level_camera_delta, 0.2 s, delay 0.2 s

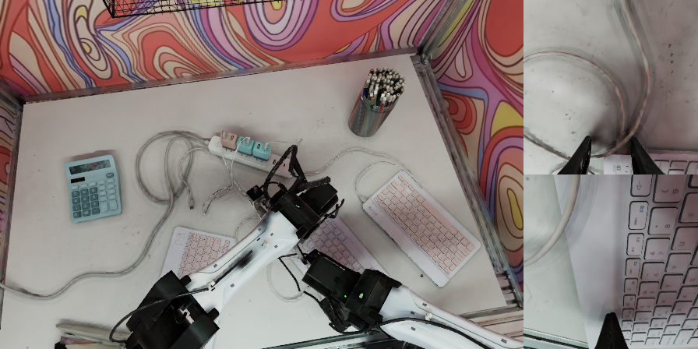R 167 771 -3, 3 100 -2, 80 -2 60, 0. L 36 777 139, -9 99 7, 80 3 60, 36. Camera 792, 0 94 35, 100 0 0

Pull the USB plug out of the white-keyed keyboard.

R508517493497500498500 L506507504501502497464
